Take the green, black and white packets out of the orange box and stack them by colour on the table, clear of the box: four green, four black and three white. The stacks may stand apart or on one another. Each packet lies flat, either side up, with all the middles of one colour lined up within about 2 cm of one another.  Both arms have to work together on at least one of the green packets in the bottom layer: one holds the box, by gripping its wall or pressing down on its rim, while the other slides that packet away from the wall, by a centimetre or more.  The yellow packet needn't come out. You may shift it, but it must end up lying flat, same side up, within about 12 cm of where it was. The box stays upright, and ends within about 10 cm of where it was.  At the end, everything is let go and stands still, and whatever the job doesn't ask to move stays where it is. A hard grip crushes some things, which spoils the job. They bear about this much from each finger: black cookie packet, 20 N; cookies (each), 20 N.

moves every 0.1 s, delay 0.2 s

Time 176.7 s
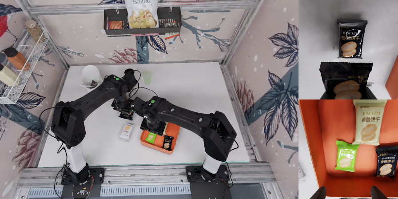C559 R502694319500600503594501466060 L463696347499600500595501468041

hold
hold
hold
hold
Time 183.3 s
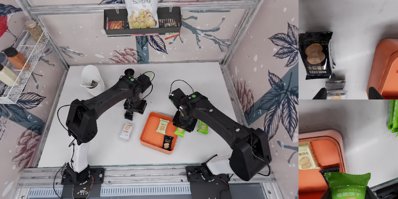C559 R540692321502600501590499456040 L480697347501600501594500466056

R532499503502491501500 L525494474503499496500
R530499504502489501500 L526493474503499495500
R533500505502489501500 L526493474503498495500
R540501505502489501500 L529494471503498495500
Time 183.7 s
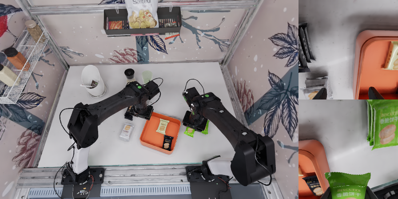C559 R552693322502600500592498460040 L489698338503600503593498464056

R530500505503490501500 L524494475503498496500
R523499506504489501500 L524494474503498496500
R520499506504489501500 L524494474503498496500
R524499506504490500500 L528494471503498496500
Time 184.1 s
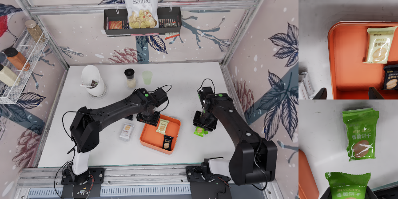C559 R564695322502600499593498464040 L498698330506600504593496464056

R518498506503492500500 L522495476503499497500
R508498505503493500500 L523495478503498497500
R502497505503495500500 L522495481503497497500
R501497505503496500500 L524495482504497497500
